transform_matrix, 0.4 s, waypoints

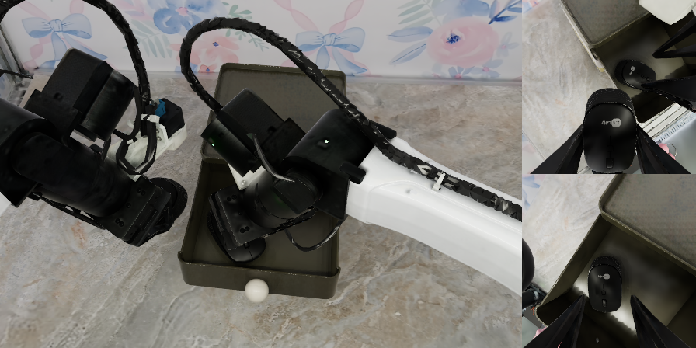R 258 48 209, 34 32 -89, 51 -85 -11, 61. L 237 166 251, 33 -27 -90, -59 -81 3, 59. Camera -111 11 778, 61 3 -79, 4 -100 -1
right matrix: 0.792 0.509 0.336 0.258 0.415 -0.854 0.315 0.048 0.447 -0.110 -0.888 0.209; gripper: 0.061
left matrix: 0.739 -0.589 0.329 0.237 -0.523 -0.808 -0.271 0.166 0.425 0.029 -0.905 0.251; gripper: 0.059

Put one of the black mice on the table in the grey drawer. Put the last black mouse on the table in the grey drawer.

right matrix: 0.734 0.527 0.428 0.238 0.400 -0.845 0.354 -0.006 0.549 -0.089 -0.831 0.254; gripper: 0.048
left matrix: 0.760 -0.532 0.373 0.248 -0.471 -0.847 -0.246 0.116 0.447 0.011 -0.895 0.255; gripper: 0.054
